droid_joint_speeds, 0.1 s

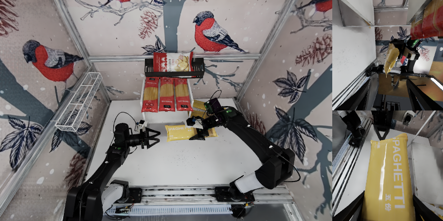R joints 25 87 82 -59 -39 -66, 267 -67 246, 2 72 -70, 98 11 14, 80. L joints -8 60 30 15 71 -76, 231 108 256, 18 -98 -10, 2 -10 100, 71. Camera -118 58 900, 64 0 -77, -1 -100 -1

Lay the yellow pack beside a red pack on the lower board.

[-0.01, 0.01, 0.04, -0.04, -0.01, -0.02, 0.57, 0.00, 0.01, -0.01, 0.06, 0.00, 0.00, 0.24]
